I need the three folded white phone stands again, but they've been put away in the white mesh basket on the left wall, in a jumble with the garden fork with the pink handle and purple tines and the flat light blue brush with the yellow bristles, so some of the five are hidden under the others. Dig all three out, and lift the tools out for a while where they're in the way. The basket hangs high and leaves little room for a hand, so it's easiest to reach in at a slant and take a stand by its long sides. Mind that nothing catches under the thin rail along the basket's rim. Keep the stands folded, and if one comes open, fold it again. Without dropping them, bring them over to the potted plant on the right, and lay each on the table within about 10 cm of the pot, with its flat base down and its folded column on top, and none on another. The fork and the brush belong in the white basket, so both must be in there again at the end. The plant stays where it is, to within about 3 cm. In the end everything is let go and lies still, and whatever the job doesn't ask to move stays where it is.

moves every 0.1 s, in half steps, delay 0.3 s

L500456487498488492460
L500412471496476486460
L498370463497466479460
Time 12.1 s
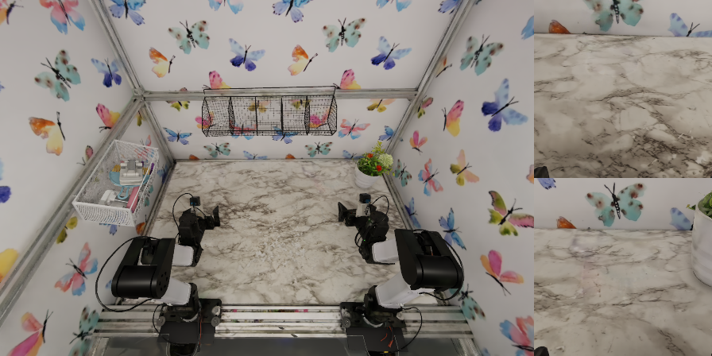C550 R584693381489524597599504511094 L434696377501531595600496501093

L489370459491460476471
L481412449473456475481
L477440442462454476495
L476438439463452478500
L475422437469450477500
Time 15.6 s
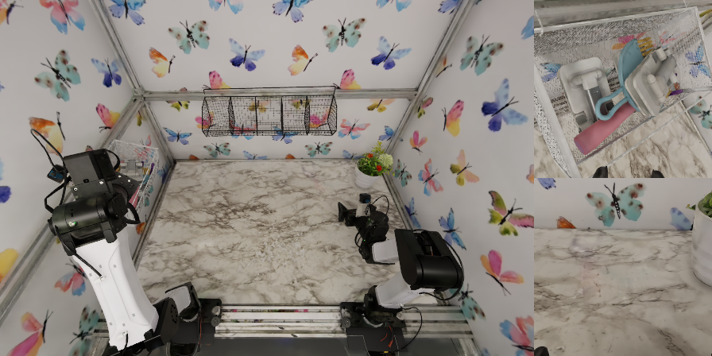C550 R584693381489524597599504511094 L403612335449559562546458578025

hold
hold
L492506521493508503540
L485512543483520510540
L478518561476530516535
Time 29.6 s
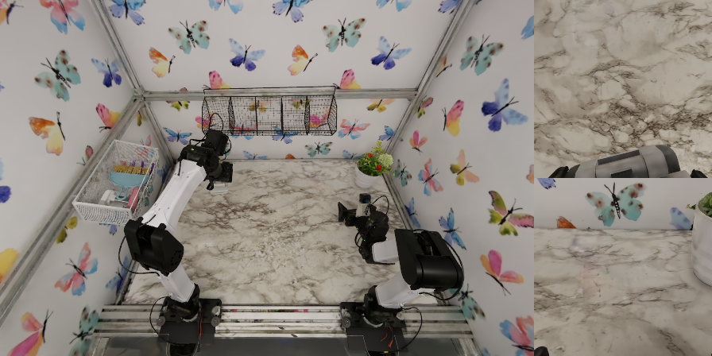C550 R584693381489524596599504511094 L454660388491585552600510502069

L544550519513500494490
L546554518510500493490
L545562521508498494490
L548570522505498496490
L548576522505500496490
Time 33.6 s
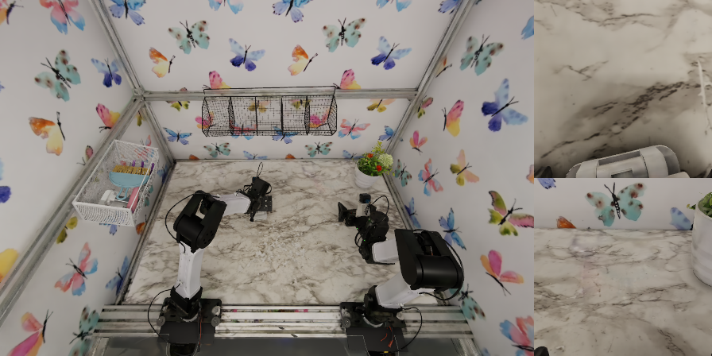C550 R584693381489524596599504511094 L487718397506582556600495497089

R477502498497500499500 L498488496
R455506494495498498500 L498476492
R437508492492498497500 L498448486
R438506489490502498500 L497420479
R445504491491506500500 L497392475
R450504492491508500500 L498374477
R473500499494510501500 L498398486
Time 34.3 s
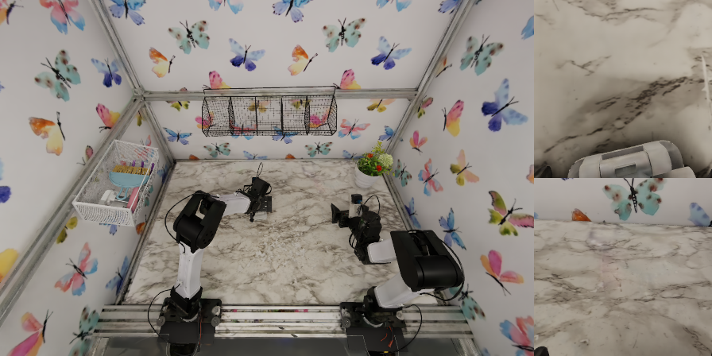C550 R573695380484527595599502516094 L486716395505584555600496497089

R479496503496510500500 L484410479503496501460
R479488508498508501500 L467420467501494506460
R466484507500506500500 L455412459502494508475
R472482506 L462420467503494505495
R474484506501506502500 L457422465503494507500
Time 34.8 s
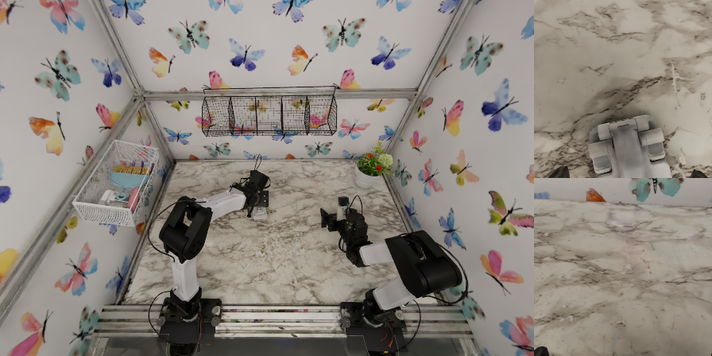C550 R565698377485534593599501515094 L485701391505583556600497497050

R474486506498506501500 L451428461500494509500
R465486505 L441424455501494511500
R472486506 L452432463502496508500
R474488506499506503500 L449428462502494510500
R471492505498506501500 L442430461499494512500
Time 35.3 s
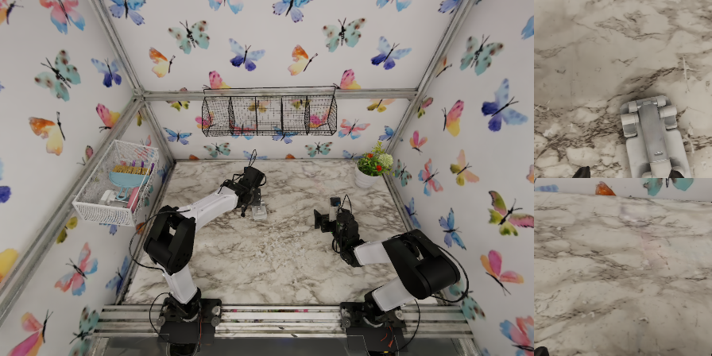C550 R558699377485536592599500516094 L479690386501582557600500499045

R462494504496504500500 L436422457500494513500
R472496506 L447426467502494510500
R474502506496506500500 L446420466504494509500
R470506503495506498500 L443420463503494512500
R461504501493504499500 L436414457501494513500
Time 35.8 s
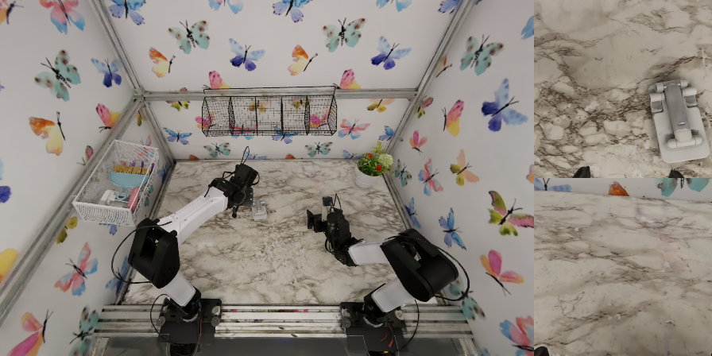C550 R551698376484537591599500517094 L471679379495582557600505502045

R471500505496506500500 L445424464502494510500
R474500506496506500500 L445424462502494510500
R470504503496506500500 L440426457501494513500
R461504501495504498500 L433418452500494513500
R470500503496504500500 L443426458501494511500
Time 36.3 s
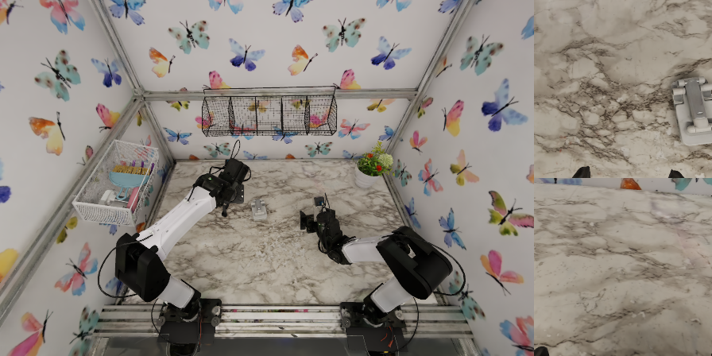C550 R544698375484540590599500517094 L464667374489581558599510505045

R471500505496506500500 L442426456501494513500
R470502503496506500500 L440430451500494513500
R461504501495504498500 L432424448500494513500
R470504501495504498500 L441432455501494511500
R472502502495506498500 L440430451501496513500
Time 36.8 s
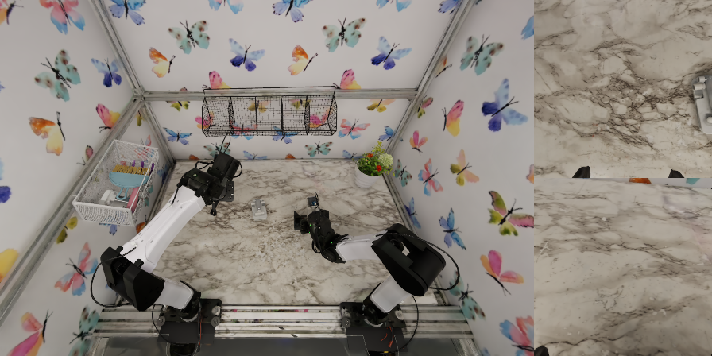C550 R537699375484543589598500517094 L455656368482580558598516508045

R470502501495506498500 L438432447500496513500
R460504499495504498500 L430426445500494513500
R470504501495504498500 L440436451501496511500
R471506500495506498500 L439438449501496511500
R470504501495506498500 L435440446500498513500
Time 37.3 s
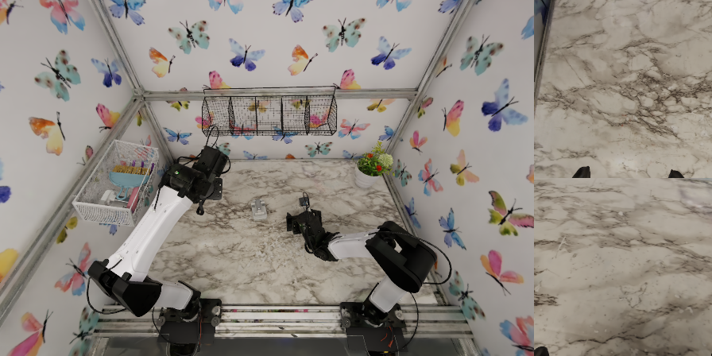C550 R530700374484546587598500518094 L447645362476578558597521512045

R460504499495504498500 L428430445500498513500
R470504501495504498500 L441440450501498511500
R469506499495506498500 L439444449501500511500
R462506498494506496500 L435448446500502513500
R459506497494504496500 L438452452499502512500
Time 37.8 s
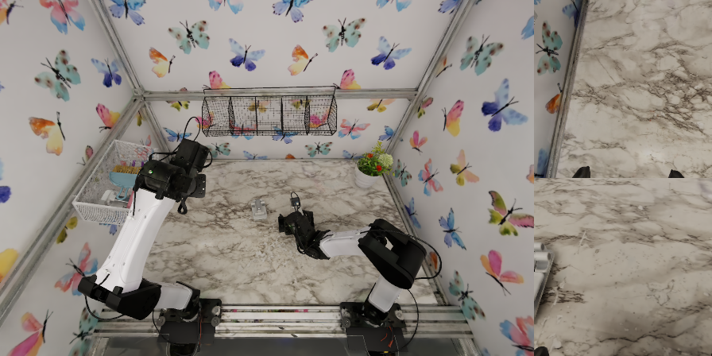C550 R523701373483549586598500519094 L436634357470576558595525515045

R452506496494504496500 L438450452502504510500
R449508495491506495500 L436454453502506508500
R440512495491504495500 L428456454502506508500
R438512491490504493500 L429456458502510508500
R447514492490504493500 L438460463502514508500
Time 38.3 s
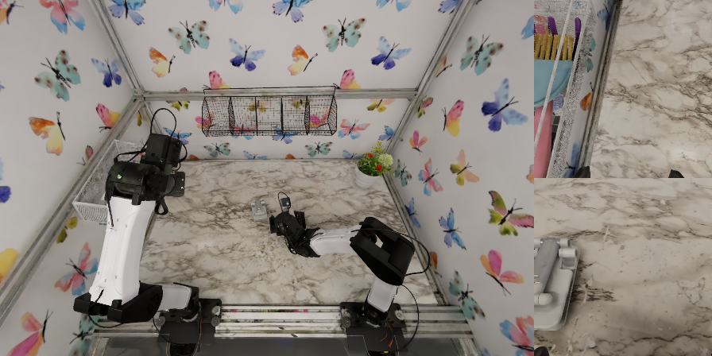C550 R514702372483552584598500520094 L423625351463573558593532520045

R455514493490506493500 L453464471503516507500
R466512494492506493500 L469466481505518506500
R481510498495506494500 L489470490506518504500
R488510497497506493500 L493470494508516503500
R488508499497506495500 L492474497508514503500
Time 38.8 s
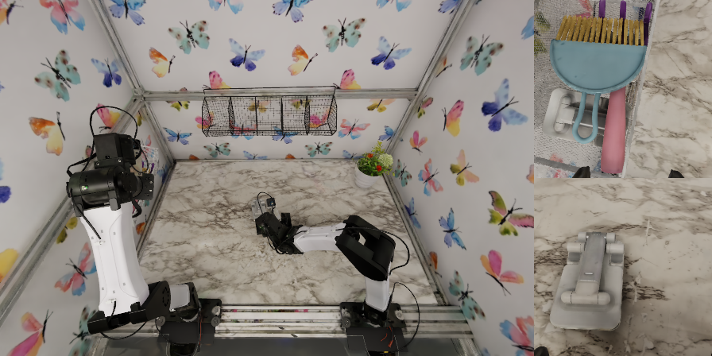C550 R500703371482557581598500521094 L406620344457572554590536523045

R482506500497506495500 L488476497508510503500
R482504500498504496500 L489476496508510503500
R485502501498504496500 L493474499510510502500
R488504499498504496500 L495474498510510502500
R487504500498504496500 L495474498511508504500
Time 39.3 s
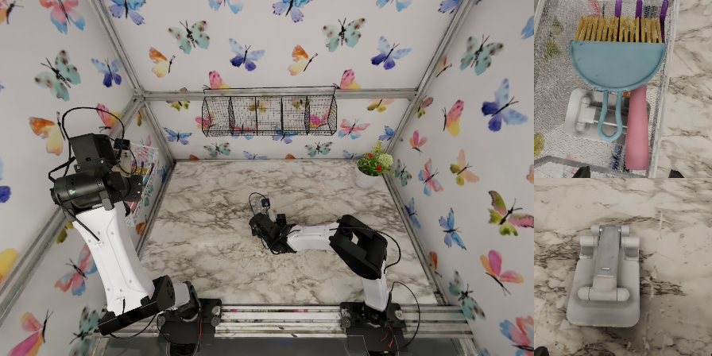C550 R496704370484559579598500521094 L401618342458572555590538520045

R486504498 L495474498509508505500
R489504501 L499476498509508505500
R496502500500504496500 L503478501510508502500
R498502501500504496500 L507480501510506502500
L507480501510506502500
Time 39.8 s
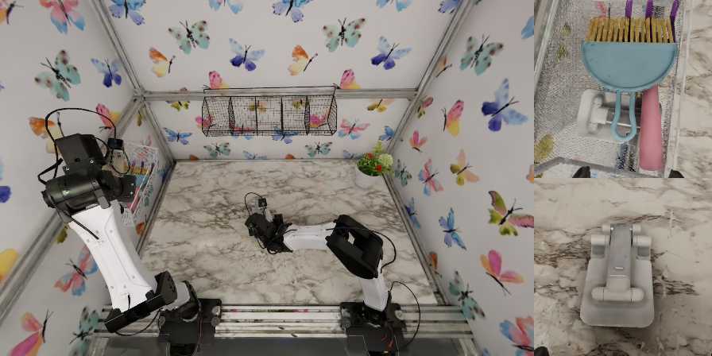C550 R494705370484560578598500521094 L398617342458571556590538519045

L507480501510504502500
L509480500510504502500
L506482499507504501500
L505486497505502502500
L503492496
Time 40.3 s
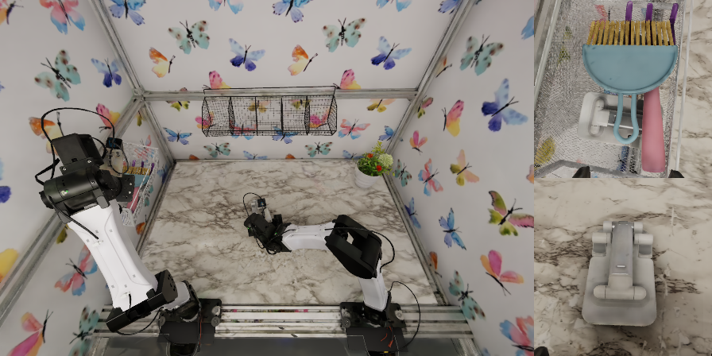C550 R493705369485561578598499520094 L398616342459571558591538518045

hold
hold
hold
hold
hold
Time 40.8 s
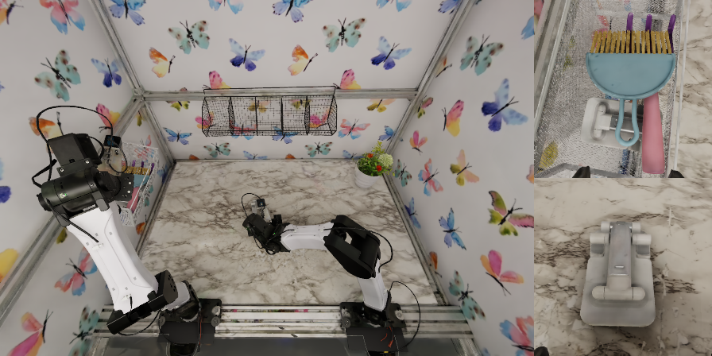C550 R493705370486561578598498519094 L399614342459568560590538518045

R495508518503500501500 L488524512491498495491
R490518536504500503500 L478544524483496492491
R486524551507502506500 L468564535475496490495
R483522559508500507500 L460572541473494489500
R484516560508500507500 L459572539473492490500
R479508554509498509500 L463562529477492493500
R481502540506496508500 L473542517485494496500
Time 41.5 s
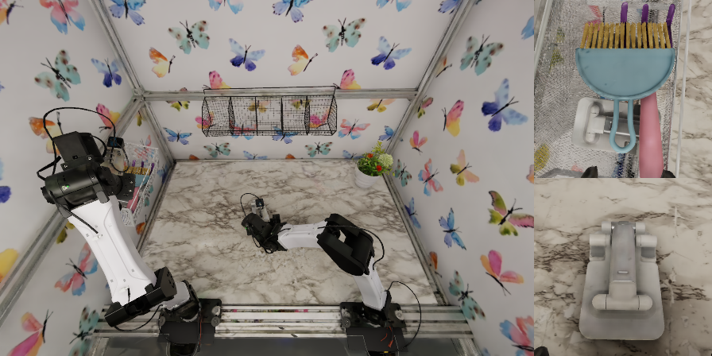C550 R492709373488560579598497518094 L397620345462574555592536516037

R482504533503494507500 L475536514488494497500
R485506529503494507500 L477534513488494499500
R485508529503494505500 L477536513488496499500
R489508523503496505500 L481532511488496499500
R490508520502496504500 L482528508490496498500
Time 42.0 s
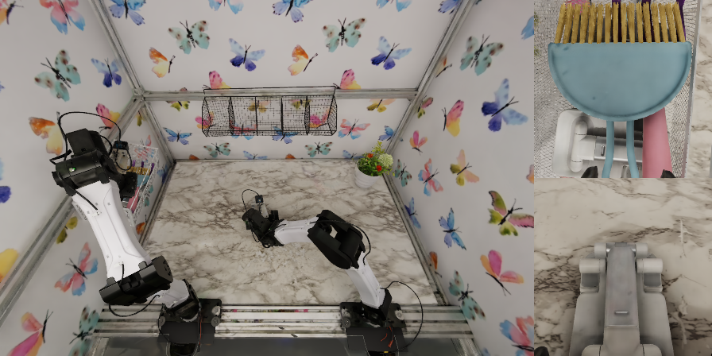C550 R490713382488557581599499516094 L392629351464582546593533514036

R489506519503494505500 L484524508490496498500
R490506520502494504500 L483526506490496498500
R490508522500494504500 L486528507490496498500
R490508522500496504500 L485530505490496498500
R491504518500496504500 L486524504491496500500
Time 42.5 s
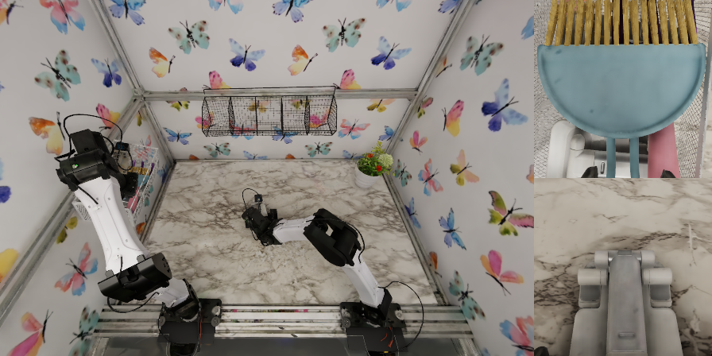C550 R490716384487557581599499516094 L390633353465583543594532513036

R493500512502496504500 L487518501493496499500
R493498508502494504500 L489514501493496499500
R494496507502494504500 L493512499493496499500
R494498507502494504500 L493512499493498499500
R496500506 L493512499493498499500
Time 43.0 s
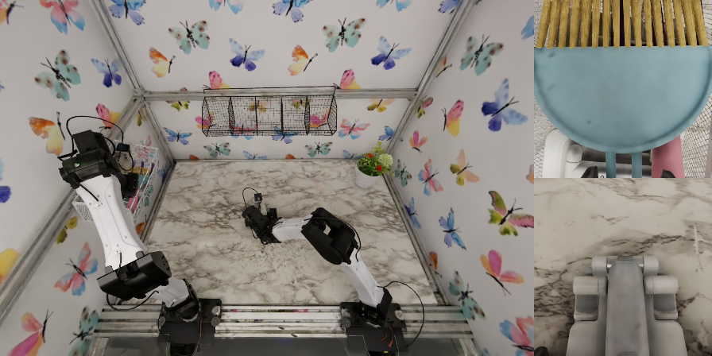C550 R489717386487557581599499516094 L389635354465584541594532513036

R497500504 L495510498
L497506495
R501506497 L499502494
R503506496 L502500495
R505508497 L503500496
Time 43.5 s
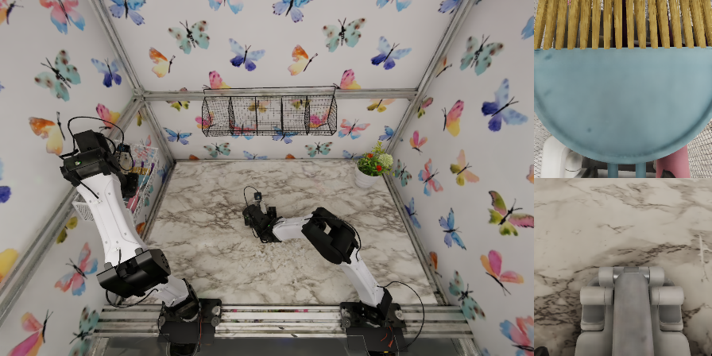C550 R488716387485556582598501518094 L388637354465585539594532513036

R505506497
R504504498
hold
hold
hold
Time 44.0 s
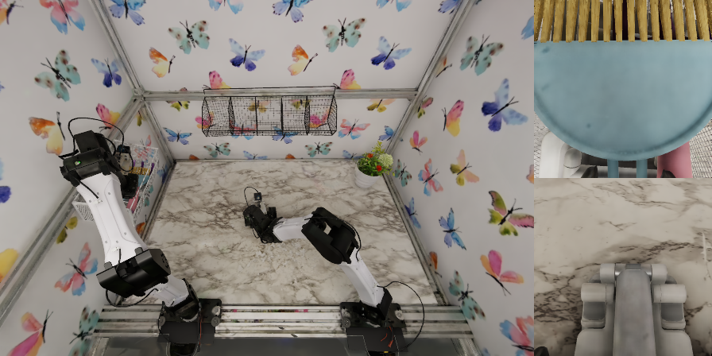C550 R488717387484556581598501519094 L388637354465586538594532513036

hold
hold
R502500499500502500460 L500500500500500500463
R500500500500502500460 L500500500500500500463
R500500500500502500460 L500500500500500500477
R500500500500502500460 L500500500500500500477
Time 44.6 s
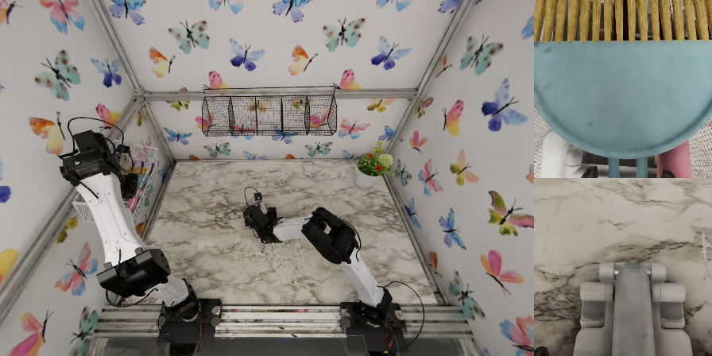C550 R488717387484556581598501519084 L388637354465586538594532513030

R500500500500502500460 L500500500500500500477
R500498500500502500460
R500490500 L502490499506506508490
R502480499 L502478499509514515490
R503472501 L502464499511522528490
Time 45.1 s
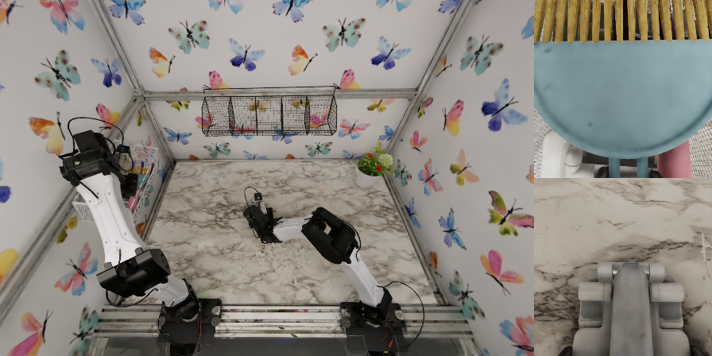C550 R488717387484556581598501519063 L388637354465586538594532513023

R503464501 L503452496513526536490
R502456499 L501448497508524545490
R502448499 L497446499501518550490
R502440499 L496442502497508550490
R501436502 L491444500495500546490
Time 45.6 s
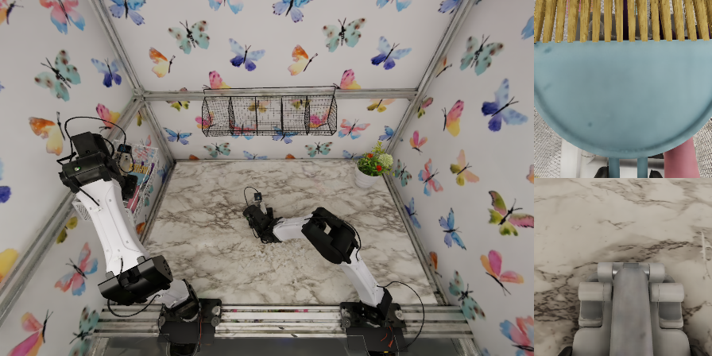C550 R488717387485557581598501518063 L388632352458579545589545505023

R497432504 L489446494498494538490
R494430507505500506490 L492448493503492530490
R493428508506500508490 L497456493504494518490
R489426510506500508490 L502466495505496511490
R487426510507500510490 L505474496503496505490
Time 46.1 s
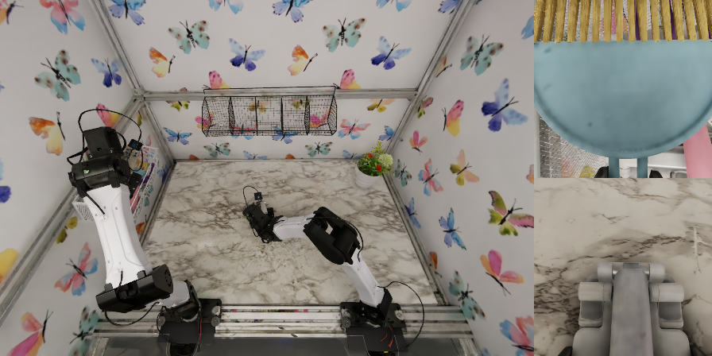C550 R490716386487560579598497518063 L389623352442568545576565499023

R485424511508500512490 L507484497
R485424511508500512490 L510484498
R485422511510500513490 L509486496
R484422512510500513490 L508490494503496501490
R485424511510500513490 L504494494
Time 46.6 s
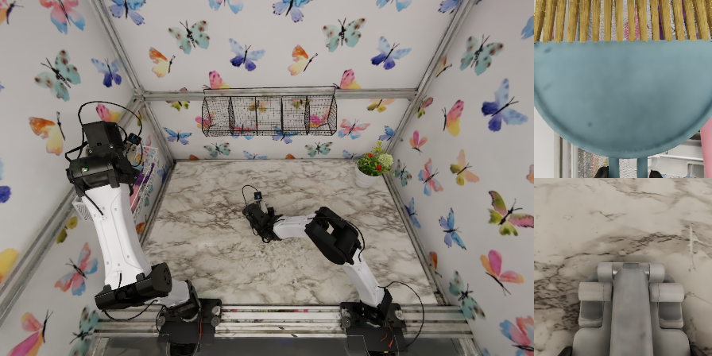C550 R490716386488561578598496518063 L390617352439564546573569501023

R485426511510500513490 L502498495
R485428511510500513490 L501498497
R485428511510500513490
R485434511509500514490
R489454510507500510490
